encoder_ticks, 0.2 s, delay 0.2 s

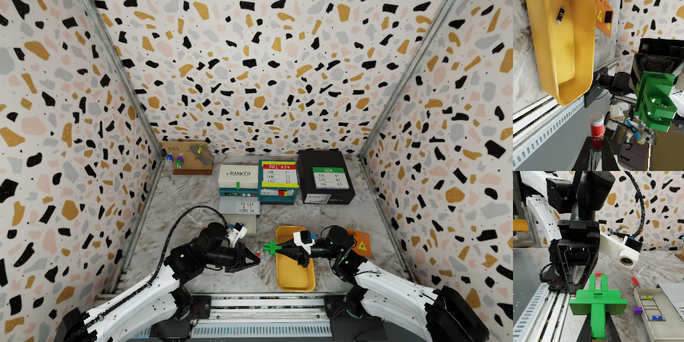R joints 38 57 15 37 -50 -3, 138 -29 209, 2 100 -5, 100 -2 -1, 11. L joints -45 47 30 -18 39 -69, 107 46 185, 0 -90 -45, 6 -44 89, 9. Camera -100 59 905, 63 -2 -78, -1 -100 2
2482,2695,2218,2473,1477,2013,11,1531,2587,2391,1841,2496,1258,9

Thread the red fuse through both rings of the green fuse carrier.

2481,2695,2219,2474,1474,2013,4,1499,2565,2361,1991,2536,1189,2
